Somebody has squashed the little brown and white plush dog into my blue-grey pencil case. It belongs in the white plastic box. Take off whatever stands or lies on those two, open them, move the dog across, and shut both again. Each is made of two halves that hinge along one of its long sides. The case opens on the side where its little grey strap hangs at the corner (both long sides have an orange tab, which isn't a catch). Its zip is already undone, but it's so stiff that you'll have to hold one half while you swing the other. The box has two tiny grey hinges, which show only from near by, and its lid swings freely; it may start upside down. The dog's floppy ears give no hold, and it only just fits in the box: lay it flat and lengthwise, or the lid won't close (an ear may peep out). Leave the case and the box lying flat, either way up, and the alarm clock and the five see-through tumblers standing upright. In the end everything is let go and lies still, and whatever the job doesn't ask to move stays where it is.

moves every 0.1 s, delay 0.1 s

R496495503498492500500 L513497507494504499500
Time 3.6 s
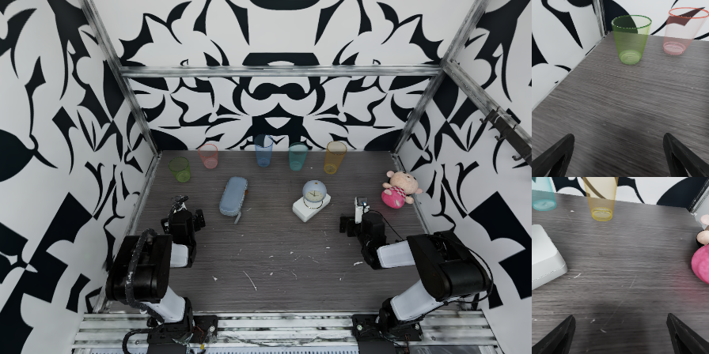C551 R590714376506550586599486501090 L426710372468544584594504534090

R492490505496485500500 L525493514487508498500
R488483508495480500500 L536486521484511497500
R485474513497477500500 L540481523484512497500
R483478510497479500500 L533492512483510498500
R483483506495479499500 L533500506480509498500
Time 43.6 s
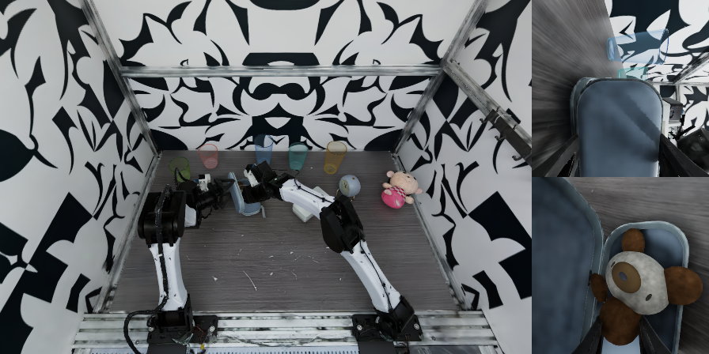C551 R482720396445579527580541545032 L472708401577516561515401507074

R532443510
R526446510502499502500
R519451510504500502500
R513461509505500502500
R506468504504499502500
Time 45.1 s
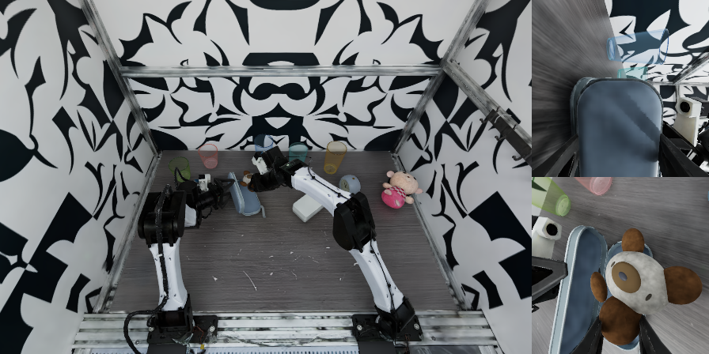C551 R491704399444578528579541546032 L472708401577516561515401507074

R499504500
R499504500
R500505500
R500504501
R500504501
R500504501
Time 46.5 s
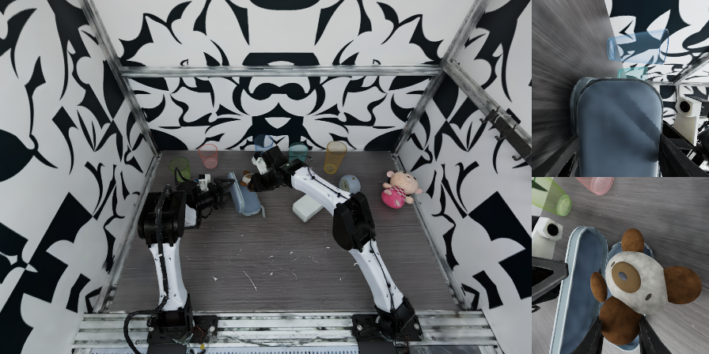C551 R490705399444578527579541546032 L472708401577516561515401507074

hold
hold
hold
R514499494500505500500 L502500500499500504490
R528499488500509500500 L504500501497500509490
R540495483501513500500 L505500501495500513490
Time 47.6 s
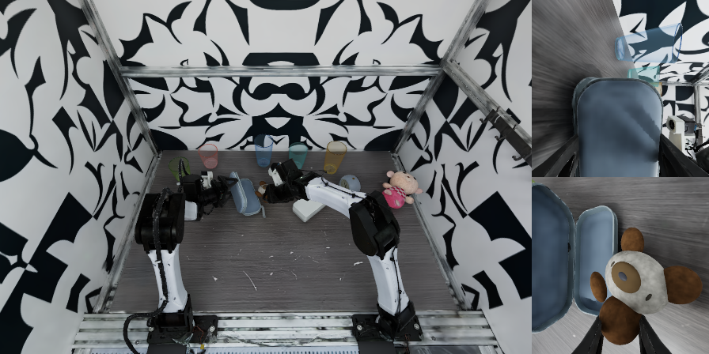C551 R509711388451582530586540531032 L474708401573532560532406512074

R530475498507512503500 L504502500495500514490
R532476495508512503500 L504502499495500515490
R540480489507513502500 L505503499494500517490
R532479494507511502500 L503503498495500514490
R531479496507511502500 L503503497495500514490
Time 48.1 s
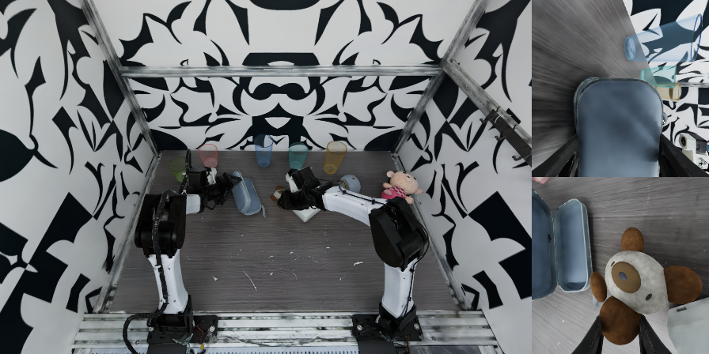C551 R523710383455581537590540520032 L476709403567547558546413517074

R533481495507512502500 L503504496495500515490
R541484489506513501500 L503504496494500517490
R533484493505511501500 L502504496495500515490
R534484493505511501500 L502504496495500515490
R536487491505511501500 L502505496494500516490
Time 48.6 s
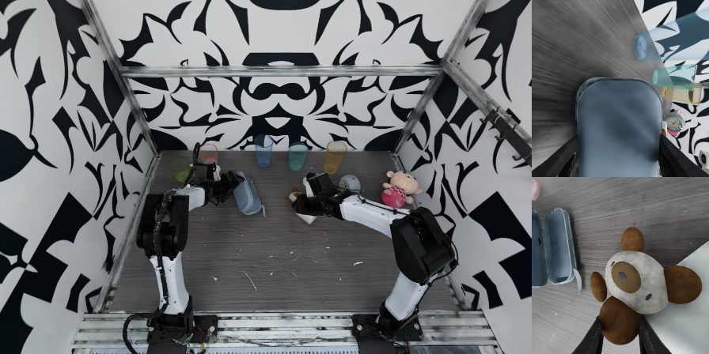C551 R535707379459580544591541510032 L478709403559559555558421521074

R542490485504512500500 L503505495494500518490
R534489490504511500500 L502505495495500515490
R534490491505511500500 L501506495495501515490
R536491489505511500500 L501506496495501516490
R543492485504513500500 L502506497494502517490
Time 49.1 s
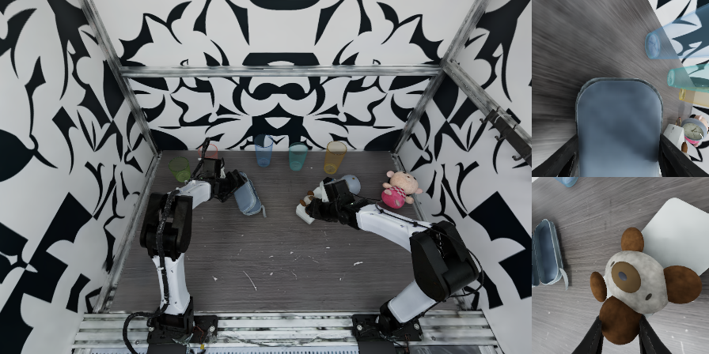C551 R549707373464580548591541499032 L479709403548571552570434527074

R534490490504511500500 L501507497495502515490
R533490490504511500500 L500511497494501515490
R536493487503511499500 L500513496494501516490
R544496482503513499500 L500513497493501518490
R536495486503511498500 L500511497494502515490
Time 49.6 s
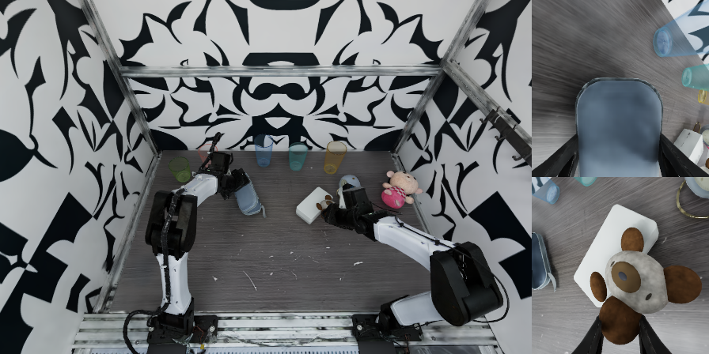C551 R564705368471578555590542488032 L480710403536581547580447530074

R535497485502511498500 L500511497494502515490
R537499483501512498500 L500512496494501516490
R544501479500514498500 L500512496493501518490
R536500482500512498500 L499511496494501515490
R520500488500508498500 L499512496493501518490
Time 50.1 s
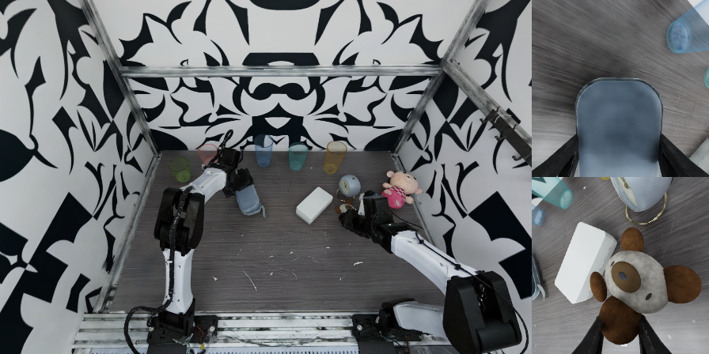C551 R579703363480577560587543475032 L482711404523588542587462532074

R509502493499504498500 L499513496492501522490
R505503494499502498500 L499515496491501526490
R505503494 L498515495490501528490
R504503495 L494514493491500526490
R503502495 L491513492491500523490
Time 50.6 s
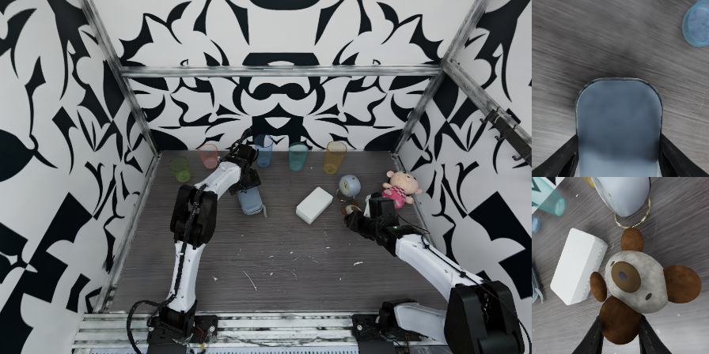C551 R580704362481578560587542473032 L484714405501594535594487532074

R503501496 L490510491493499516490
R503499498 L489509490494499511490
R502499499 L489508490496499508490
L491507492496500507490
L492506494497500506490
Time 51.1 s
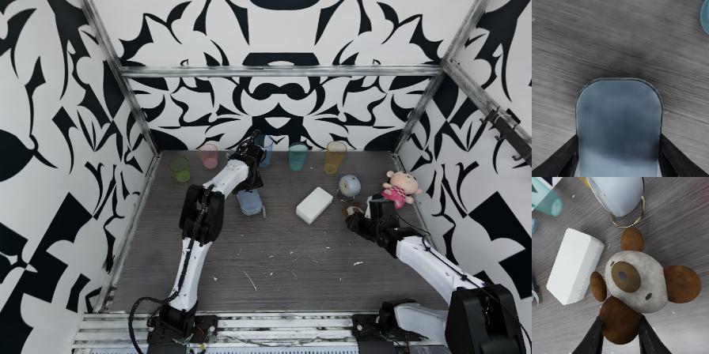C551 R581704361483578561587541472032 L484715405492594532594497533074

L493506494497500506490
L495506495498500504516
L497505496498500503516
L499504497498501502512
L501503498
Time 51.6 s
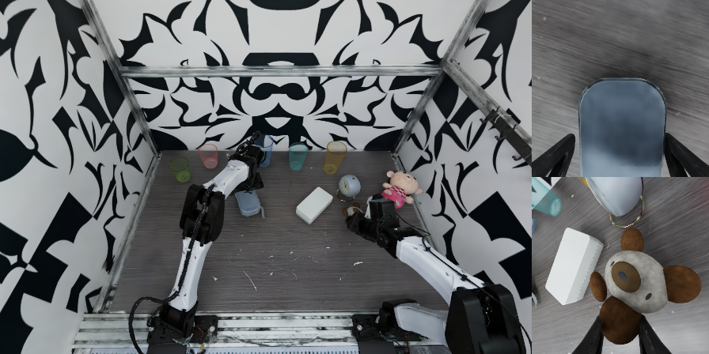C551 R582704361483578560587541472032 L481716403486595530594503533089

L503500500
L503497501
L504486498
L505475494
L506465491
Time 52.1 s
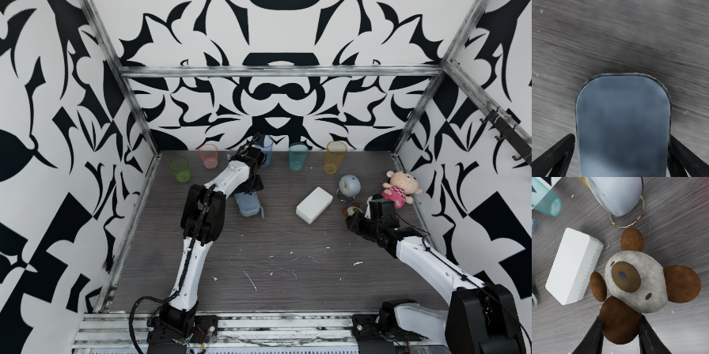C551 R582704361483578561587541472032 L481717402486595527595505532089

L506455490503499498500
L516451489505506496500
L527450488507513495500
L537454486508519495500
L542464483507523495500
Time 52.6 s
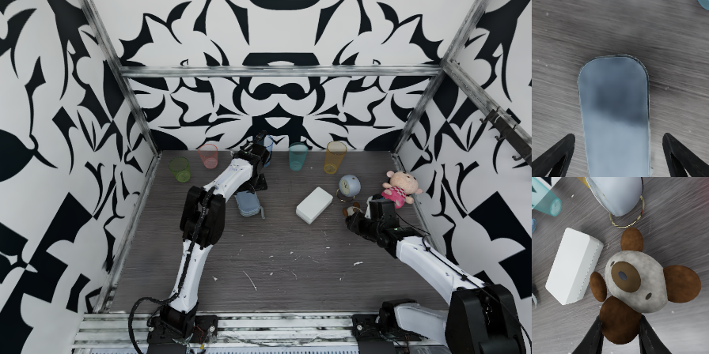C551 R582704361483578561587541472032 L488707397488595530597505522089

L533475488505518495500
L534478491505517494500
L536476492506518493500
L533476493506516493500
L540473490507518492500
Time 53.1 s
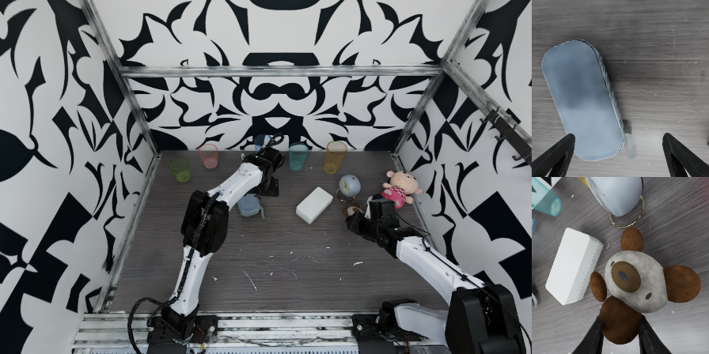C551 R582704361483578561587541472032 L501704391496595532600505498089

L544472490507519491500
L538474492507516492500
L541475492506518492500
L543476492507519491500
L537475495506516491500
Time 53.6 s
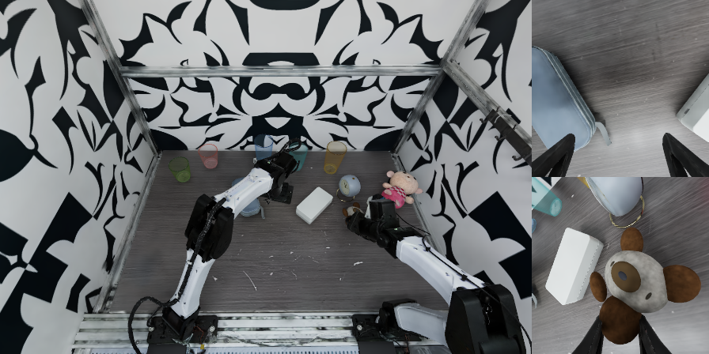C551 R582704361483578561587541472032 L514702385505594533597503477089

L542476495507519491500
L546476495507521490500
L538476499507517490500
L541479500507518490500
L540484501507519491500
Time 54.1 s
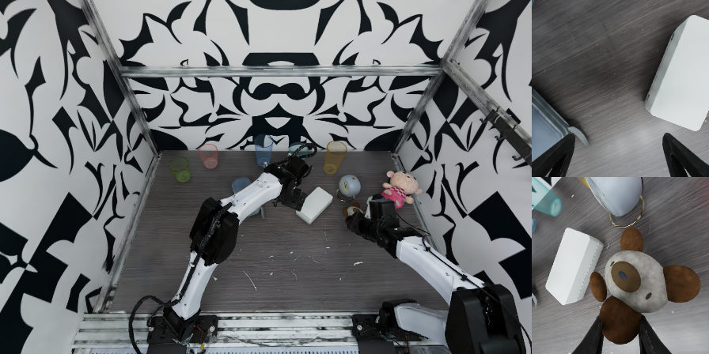C551 R582704361483578561587541472032 L526701381515593533590501456089

L536485503506517491500
L535491503506517491500
L532496504505517492500
L530497504504516492500
L527497504504514492500
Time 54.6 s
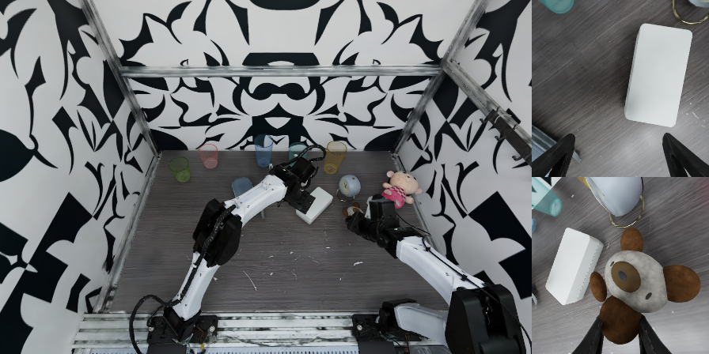C551 R582704361483578561587541472032 L534701380523592533580501440089

L525495505504513492500
L524493506504512491500
L522494507504512492500
L522496507504512492500
L521495508504512492500
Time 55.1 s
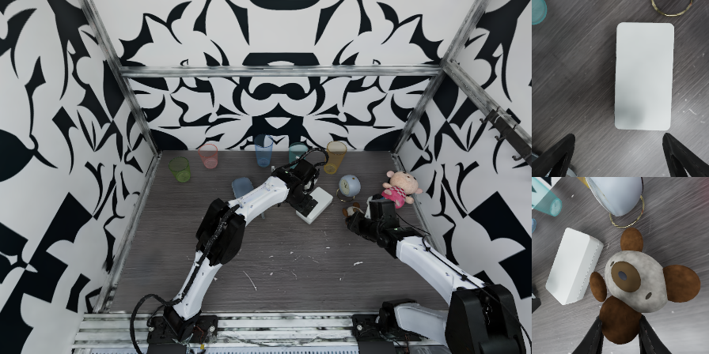C551 R582704361483578561587541472032 L538704380528591529571501430089

L520493508504510491500
L518490508504507491500
L515488509504504491500
L513488508503503492500
L512488508503502492500
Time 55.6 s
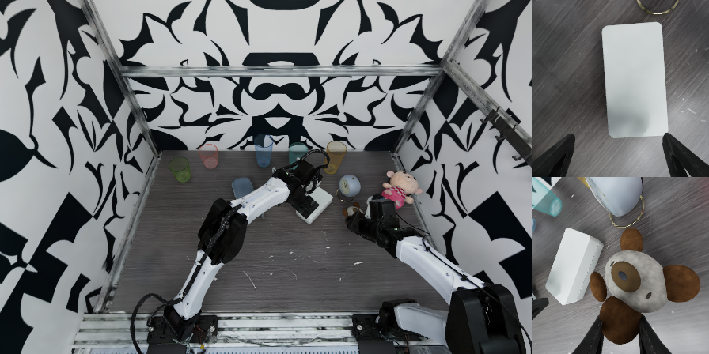C551 R582704361483578561587541472032 L540705380531591528566501425089

L512489507503502492500
L511489507503502493500
L509490507502501494500
L506492505502501495500
L505493503501500497500
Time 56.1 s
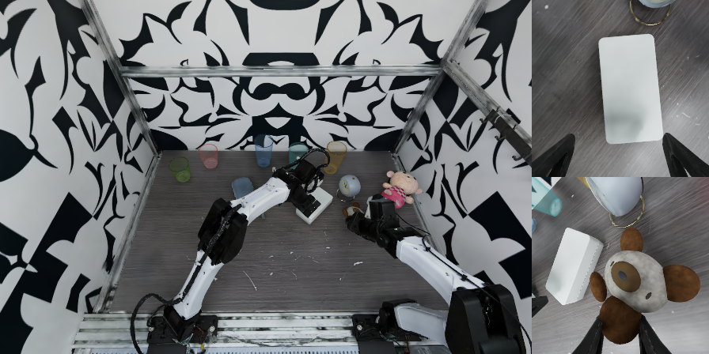C551 R582704361483578561587541472032 L543703381536588529564499424089

L502496502
L500497501
hold
L498501500
L498502499
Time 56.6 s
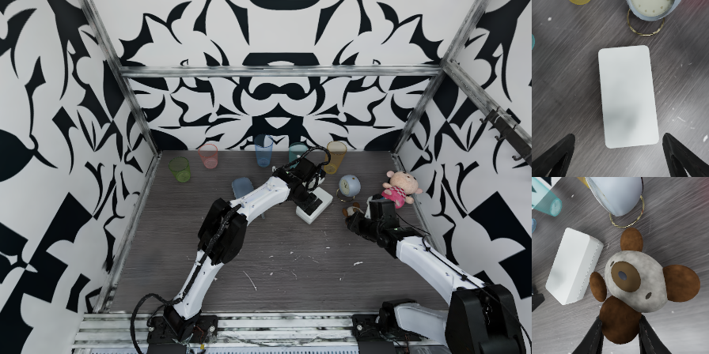C551 R582704361483578561587541472032 L544702381538587530564498423089

L498502499
L498502499
L498502499
L498502499
L498502499
L498502499
L498502499
L498501500
hold
L511508500500495500500
L522515500500490500500
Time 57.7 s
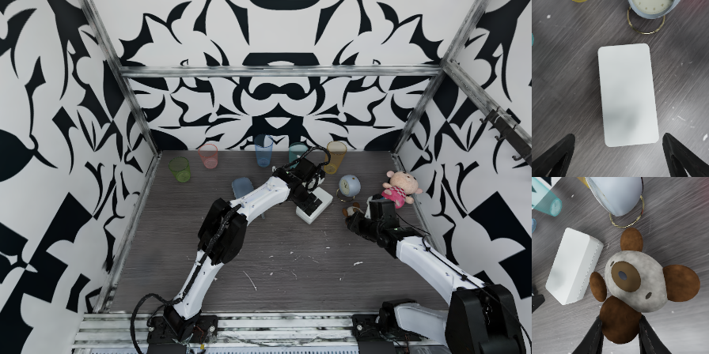C551 R582704361483578561587541472032 L543702381538588529565497424089

L526526505500490500500
L526533507501494500500
L518525507501497500500
L512513510503498499500
L510500509504499498500
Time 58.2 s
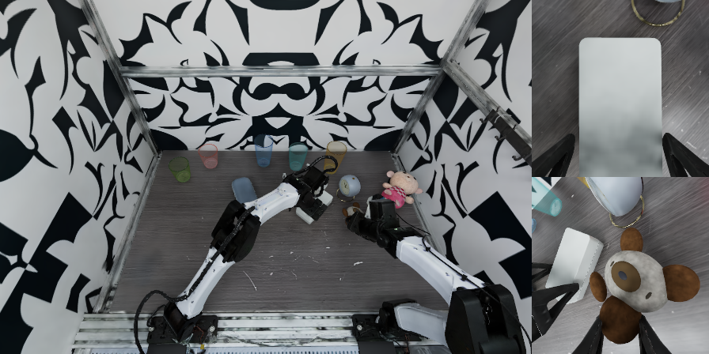C551 R582704361483578561587541472032 L549716382533590529571497429089

L509494509505499497500
L508494507505500497500
L507497505504500498500
L506498504503500498500
L505498503
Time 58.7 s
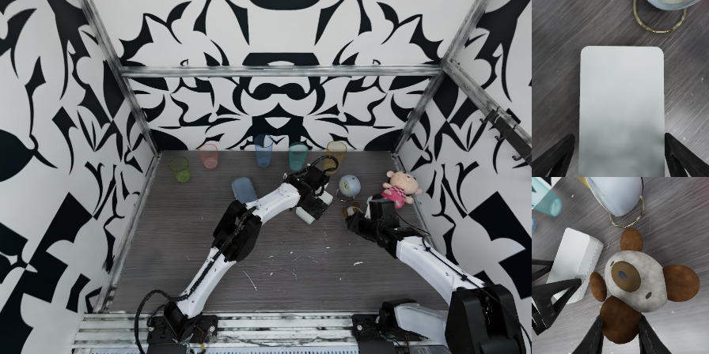C551 R582704361483578561587541472032 L551714384534589531571497430089

L505498503
L504499503
L503500501502500500478
L502501500501500500478
L501502499500500501489
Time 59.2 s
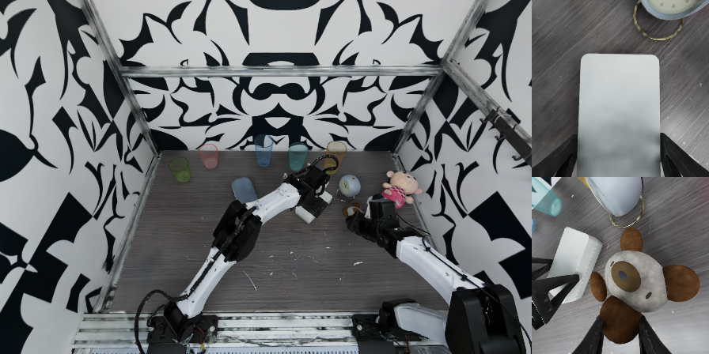C551 R582704361483578561587541472032 L551713385535588533571498430077

L501502499500500501491
L501502499500500500491
L501502499500500500491
L501499499
L501496499
L503496488499496500490
L505495477499491500490
L507496464499486500490
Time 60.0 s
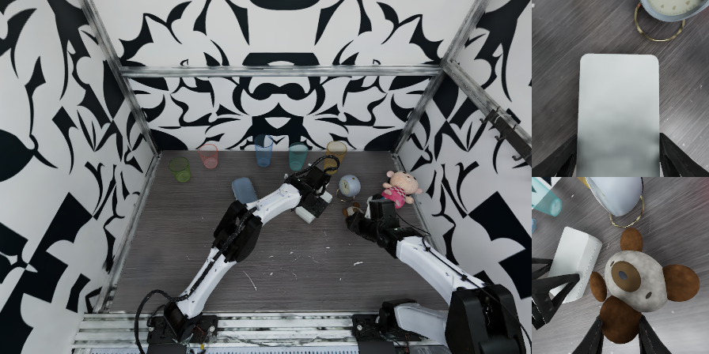C551 R582704361483578561587541472032 L553713384534587535574499433077

L506496454498483500490
L504496453498482500490
L500497457497482501490
L493500474498486501490
L488502487498490502490
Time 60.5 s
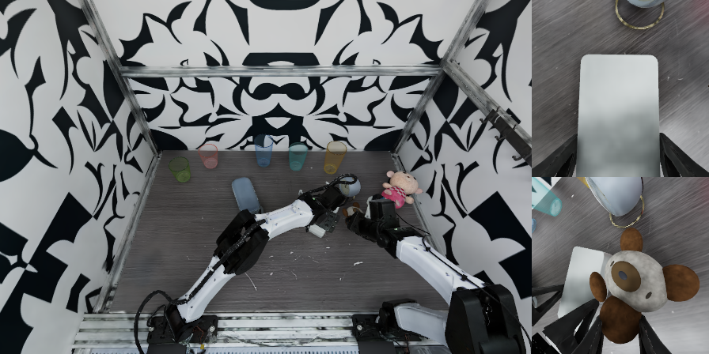C551 R582704361483578561587541472032 L559714368529586542584498446077

L484500495494494497490
L484498497491496493490
L485497496489498489490
L486496496487499487490
L487496496486500486490
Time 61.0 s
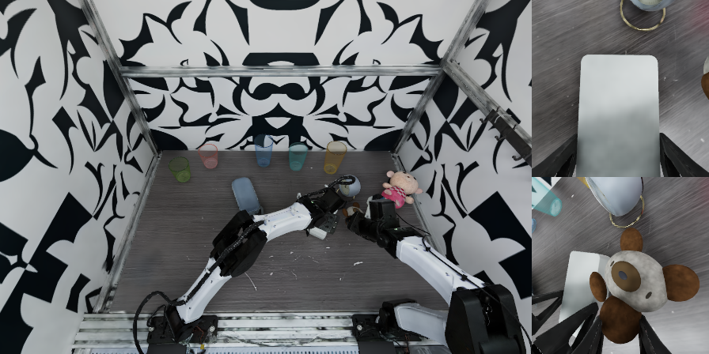C551 R582704361483578561587541472032 L557712368535585540586488450077

L488496496486500485490
L489495495486501485490
L490495495486501485490
L491495495486502484490
L491495494486502484490
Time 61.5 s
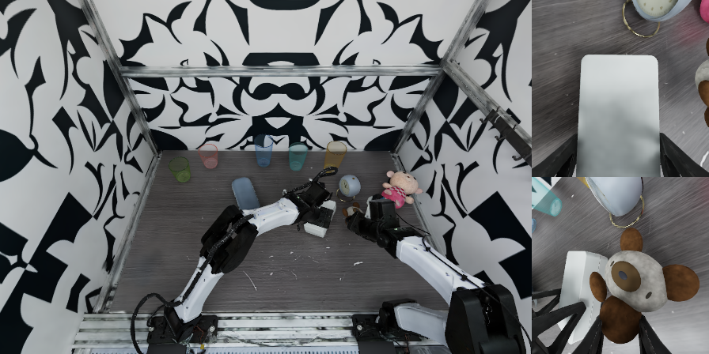C551 R582704361483578561587541472032 L555711370550581531582467454077

L492494494486502483490
L493494493487503483490
L493493493487503483490
L493493492487503483490
L493493492487503483490
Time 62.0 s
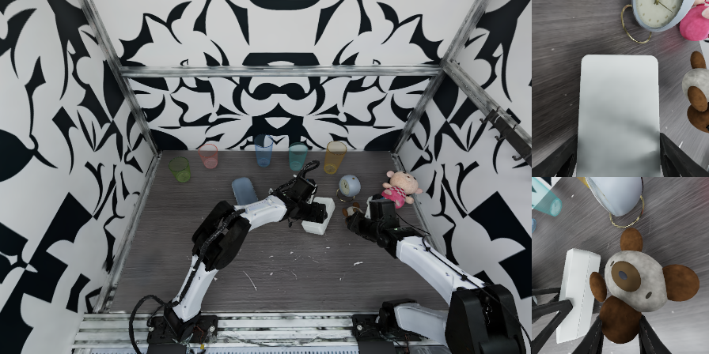C551 R582704361483578561587541472032 L553711371565573522574446460077

L493492492487503483490
L493492492487504483490
L493492492487504482490
L493491492487504482490
L493491492487504482490
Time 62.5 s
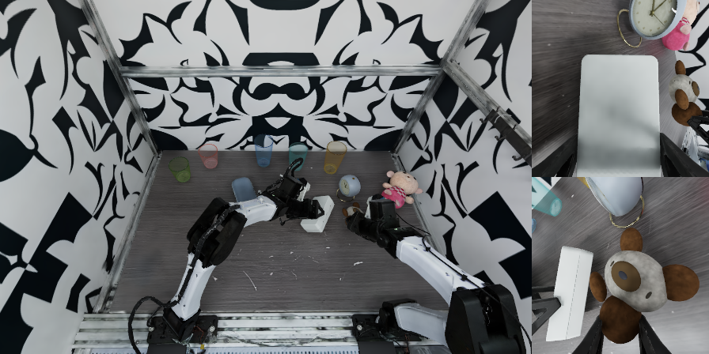C551 R582704361483578561587541472031 L551710372578560515561428467077

L493490492487504482490
L494490493488504481490
L494490495488504481490
L495490497489504480490
L494490498490504480490
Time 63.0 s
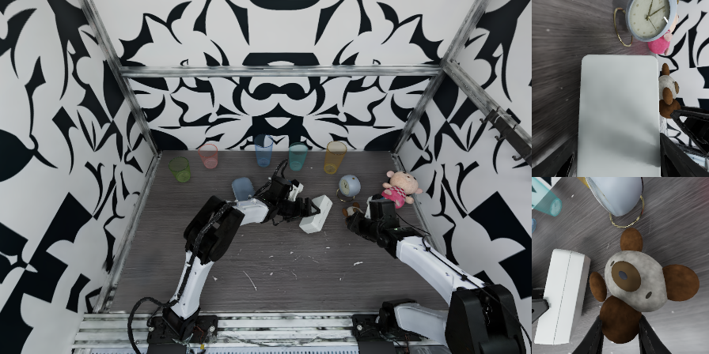C551 R582704361483578561587541472031 L549710372588546508547414478077

L494490498491504480490
R492501493 L494489498491504481490
R485501487 L494489498492504482490
R481502483 L495488498494504484490
R489502487 L495488497496504488490
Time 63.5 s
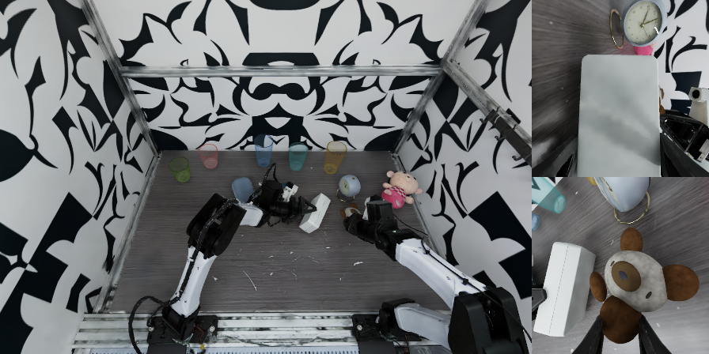C551 R577703359481577561587542475031 L548711373595529505530405489077

R494505489498503500500 L495487497498505490490
R496506489498503499500 L495487497499504491490
R494506488498502499500 L494488498499504491490
R494505489498502499500 L493490498499504492490
R496504491498502499500 L492491498499504493490
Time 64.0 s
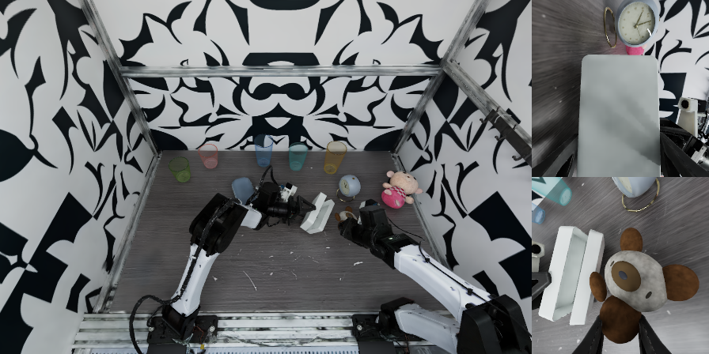C551 R573703355481576561587543474031 L548710373598522503522403493077

R496505491498502498500 L492492498499503493490
R497505491498502498500 L492493498499503494490
R497506491498502498500 L492494498500503494490
R500505493498502498500 L493494498500503495490
R502505495499502498500 L493495498501503496490
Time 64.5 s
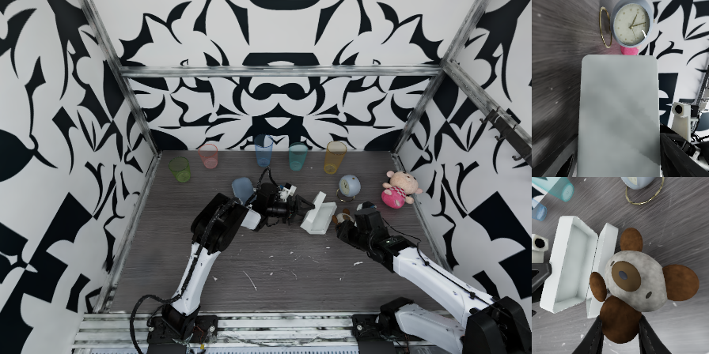C551 R570703353481577561586543474031 L548709373599517503517402495077

R503505497 L493495498501503497490
R503505497 L493495498501503498490
R502504498 L494496498
R502503498 L496497498
R502503498 L498497498
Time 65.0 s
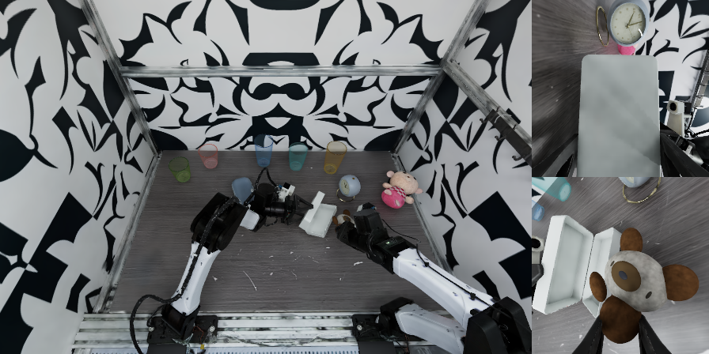C551 R571704353482577561586542472031 L546709373599514501514401494077

R501502499 L500497499
L500497500
L500498500
L500498500
L500498501
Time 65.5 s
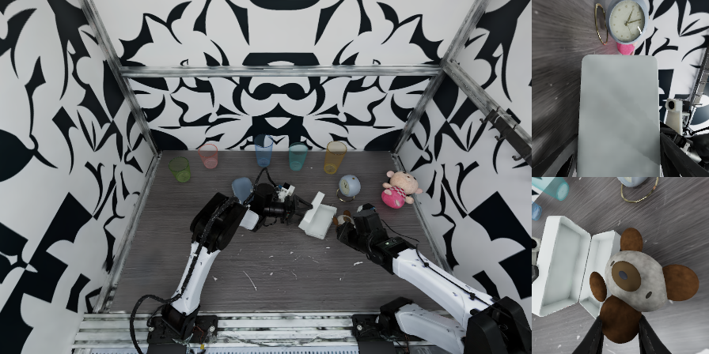C551 R571704352483577561587541472031 L546709372599514500514401494077

L500498500
L500498500
L500498500
L500498500
L500498501
L500498501
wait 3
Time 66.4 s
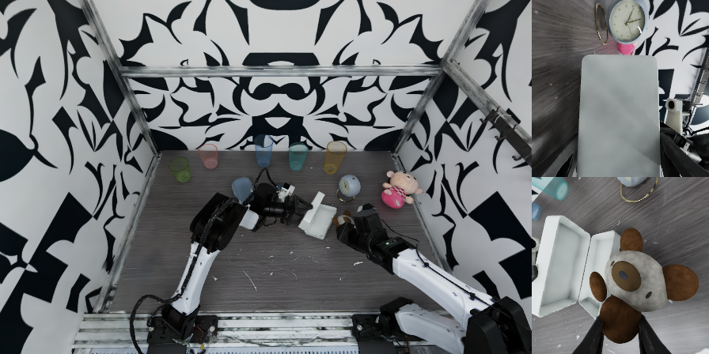C551 R571704352483578561587541472031 L546709372599515500514401494077

hold
R488501506
R476502513
R467501520
R464495528503502502500
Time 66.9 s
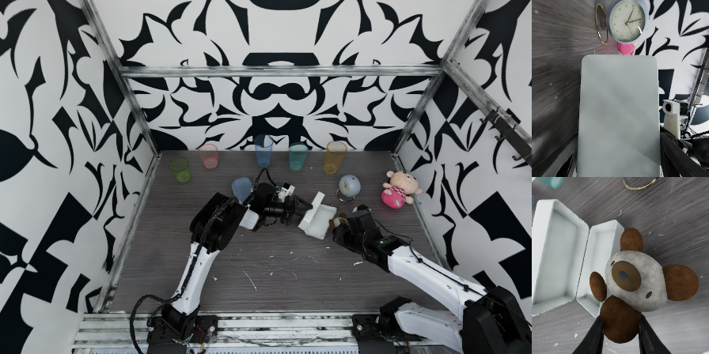C551 R566708352483581556589537472031 L546709372599515500515401494077

R464490531506503503500
R463491531506503504500
R473500525505503503500
R482507521505504502500
R491513515504503502500
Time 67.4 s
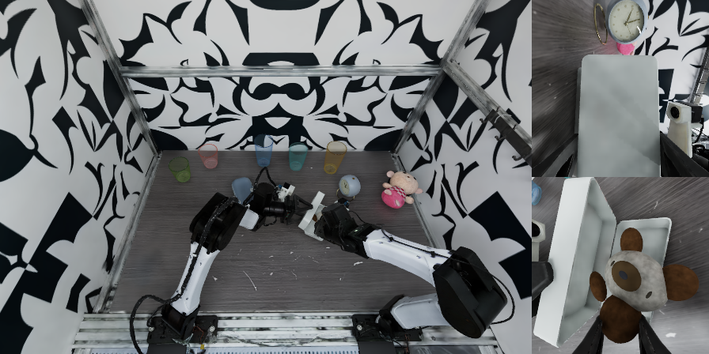C551 R553711360483580557588538472031 L546708372599514500514401494077

R495515512504503502500
R497515509504502502500
R500517505503502501500
R500514504503501501500
R500509504503501501500
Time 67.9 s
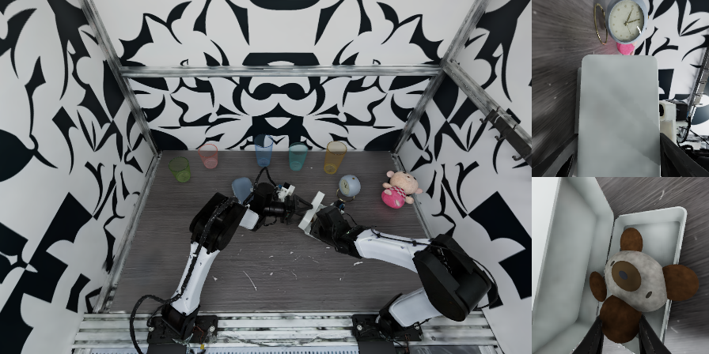C551 R552717362483579558587540471031 L546708372599514500514401494077

R500505504503501501500
R500503503
R501503502
R501504501
R502504501
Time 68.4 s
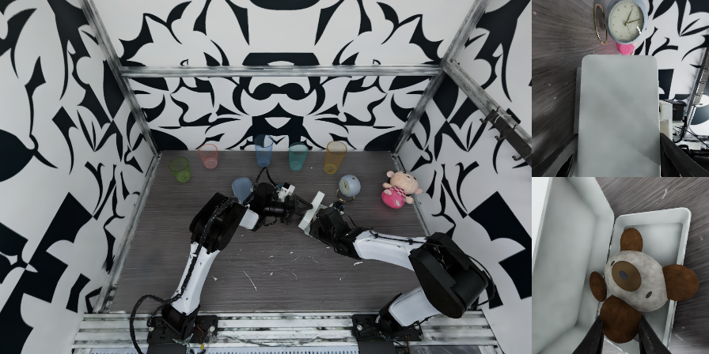C551 R552717363482578560587541472031 L546708372599514500514401493077

R502504501
R501504500500500499515
R501502500500500499515
R501501500500500499510
hold
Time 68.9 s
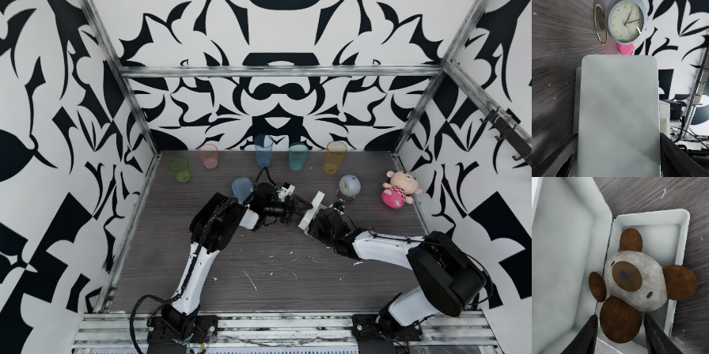C551 R552718363483578561587541471045 L546708372599514500514401493077

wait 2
R502492493
R504482486
R506474479
R508467477
R515473470
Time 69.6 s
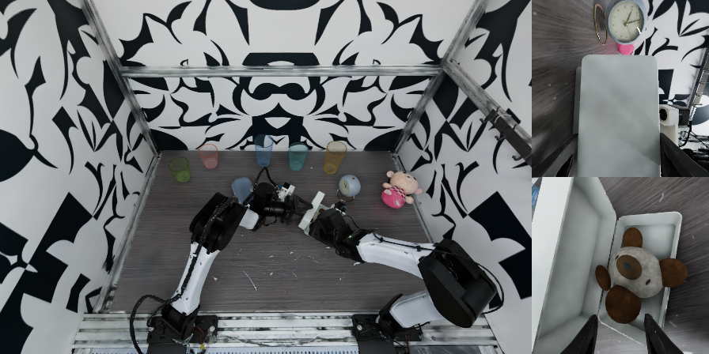C551 R552711359481576562587543474045 L546708372599514500514401494077

R522482463497501499500
R526489460496501498500
R528495459496501497540
R529499460496501497540
R529503462496501497525
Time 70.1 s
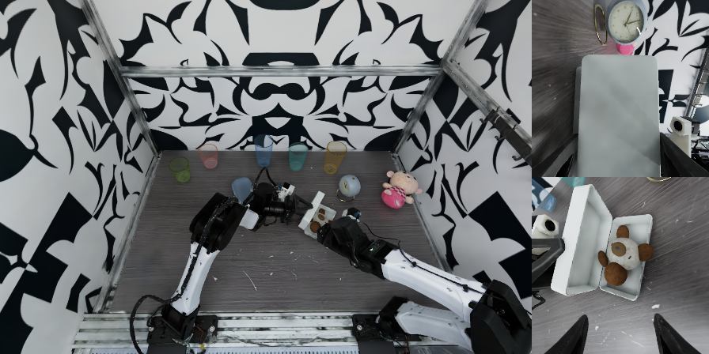C551 R559703346481575563586544474085 L546708373599514500514401494077

R522504472496501497506
R519504476496501498500
R516505478496501498500
R517505478497501498500
R515503481497500498500
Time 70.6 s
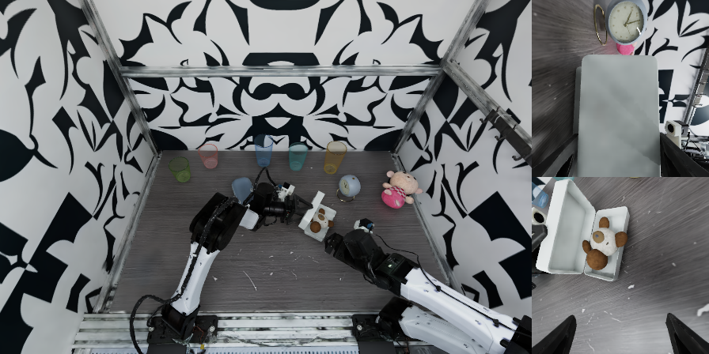C551 R566703337481576562586543473089 L546708373599514500514401494077

R513504484497500498500
R511504486497500498500
R510504487497501498500
R510504488
R510503488
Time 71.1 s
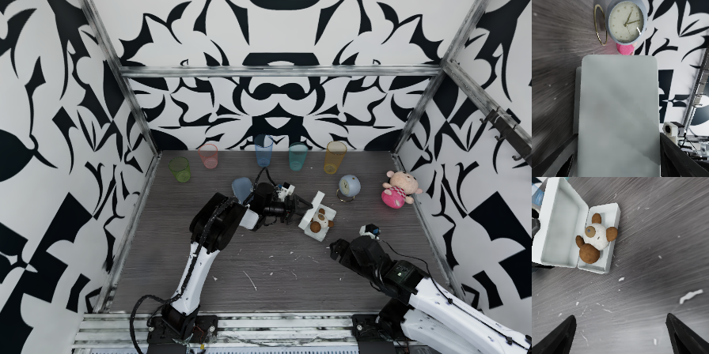C551 R569704334482577562586542473089 L546708373599514500514401494077

R509503489
R507503492
R505503494
R505503495
R504503496
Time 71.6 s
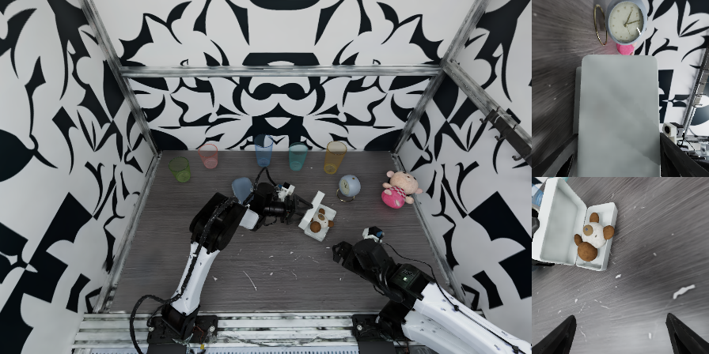C551 R570703332482576562586543473089 L546708373599514500514401494077

R504502496
R503501497
R502500498
hold
hold
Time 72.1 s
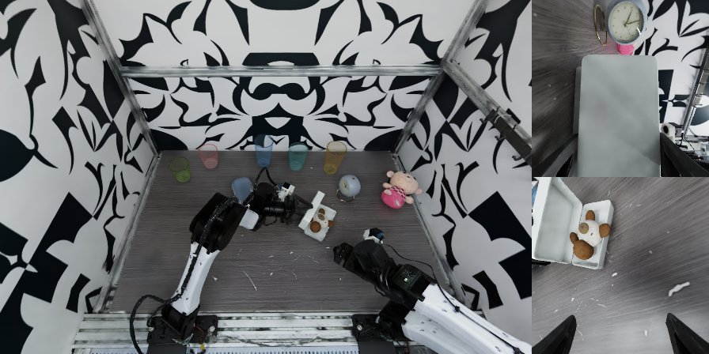C551 R571704331483578561587541472089 L546708373599514500514401494077

hold
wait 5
L502500498503500506490
L505499497507500512490
L506499496509499518490
L506500494510499521490
